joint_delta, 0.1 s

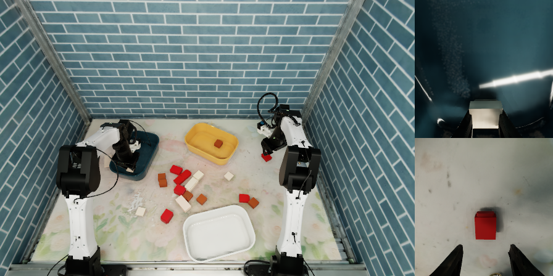R joints -7 139 126 -71 -5 -37, 492 -352 61, 11 8 -99, 50 -87 -2, 54. L joints -4 131 102 -63 0 10, 425 277 22, -3 0 -100, -23 -97 0, 30. Camera -133 -62 901, 64 -1 -77, 0 -100 1

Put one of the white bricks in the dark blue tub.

R500501498496504498501 L495495494511505503485
